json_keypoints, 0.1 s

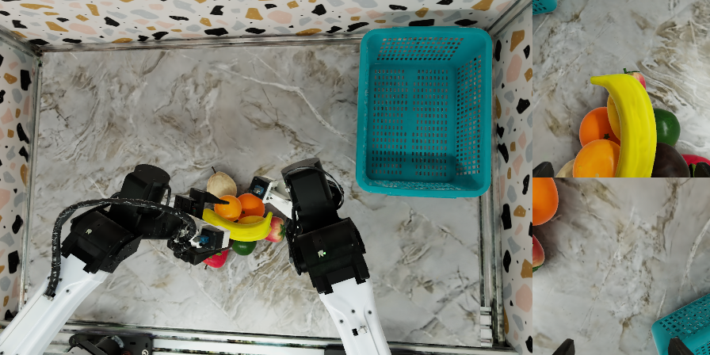R 375 -168 173, 29 11 -95, 89 -41 22, 60. L 314 10 160, -7 -68 -73, -98 17 -7, 92. Camera 361 -167 854, 7 12 -99, 1 -99 -12
{"right": {"points": [340.3, -181.1, 286.6, 339.4, -151.3, 163.7, 410.5, -183.8, 181.4]}, "left": {"points": [322.5, 91.2, 247.6, 259.1, 19.5, 156.1, 369.3, 0.2, 163.6]}}

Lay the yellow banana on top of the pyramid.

{"right": {"points": [340.3, -181.0, 286.7, 339.3, -151.2, 163.7, 410.7, -183.8, 181.6]}, "left": {"points": [317.5, 106.5, 275.9, 253.3, 33.4, 185.6, 364.6, 12.5, 194.8]}}
